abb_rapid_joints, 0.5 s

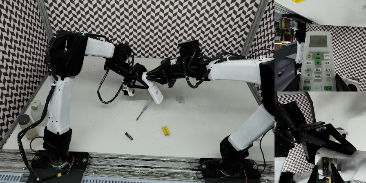R joints 32 77 48 -2 -34 77, 279 -15 207, 30 85 -43, -24 -37 -90, 17. L joints -25 114 83 -49 75 -105, 278 -9 169, -39 -88 -26, 92 -38 -10, 53. Camera -393 4 707, 75 4 -66, 5 -100 0
T_ROB_R: MoveAbsJ [31.8,77.4,48.5,-1.8,-33.9,77.0], vmax, fine, tool0;
T_ROB_R: g_MoveTo 16.9;
T_ROB_L: MoveAbsJ [-25.5,114.2,82.5,-48.9,74.6,-105.1], vmax, fine, tool0;
T_ROB_L: g_MoveTo 52.6;

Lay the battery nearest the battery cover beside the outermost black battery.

T_ROB_R: MoveAbsJ [32.2,78.6,48.7,-1.4,-33.1,77.7], vmax, fine, tool0;
T_ROB_R: g_MoveTo 15.9;
T_ROB_L: MoveAbsJ [-25.3,114.2,82.5,-48.9,74.7,-104.6], vmax, fine, tool0;
T_ROB_L: g_MoveTo 12.1;
